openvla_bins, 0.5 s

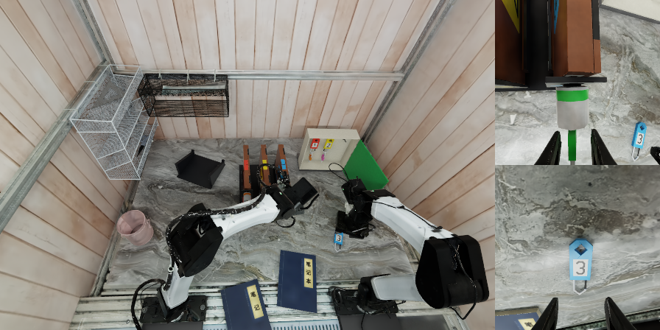R 353 248 845, -1 62 78, 95 25 -18, 45. L 151 146 843, 23 12 97, 96 -19 -20, 28. Camera 878, 1 -62 -78

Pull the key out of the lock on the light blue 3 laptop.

128 128 128 128 128 128 126 128 128 128 128 128 128 67
